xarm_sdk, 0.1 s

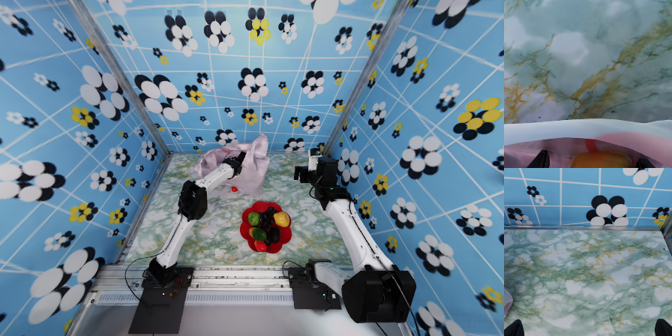R 396 -304 254, 86 1 -50, 1 -100 0, 92. L 511 28 28, 41 0 -91, -29 -95 -13, 60. Camera -47 -53 799, 64 0 -77, 0 -100 0
right.set_servo_cartesian([396.4, -304.1, 254.2, 179.9, -59.8, 0.6])
right.set_gripper_position(850)
left.set_servo_cartesian([510.7, 27.9, 28.3, -171.8, -22.9, -20.1])
left.set_gripper_position(556)

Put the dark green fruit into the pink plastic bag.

right.set_servo_cartesian([396.2, -304.2, 254.1, 179.9, -59.8, 0.6])
left.set_servo_cartesian([510.3, 28.1, 49.6, -171.9, -24.4, -20.1])
left.set_gripper_position(565)
